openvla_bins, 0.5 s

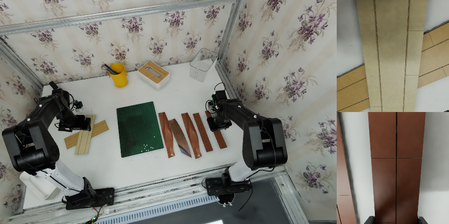R 243 82 916, 5 43 90, 97 -23 5, 35. L -440 88 892, 1 51 86, 100 -2 0, 87. Camera 877, -1 -51 -86

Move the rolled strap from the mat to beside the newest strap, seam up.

128 128 128 127 127 128 87 128 128 128 128 128 128 253
